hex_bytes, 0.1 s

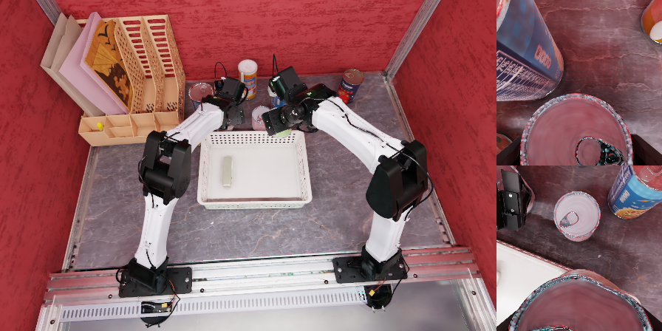R 92 697 506, -16 89 44, 92 -2 38, 74. L -93 802 601, -13 83 54, 98 2 20, 85. Camera 853, -1 89 46, 100 1 0

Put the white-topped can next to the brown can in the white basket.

78477781682E8007BE90780080281D7FB801809105
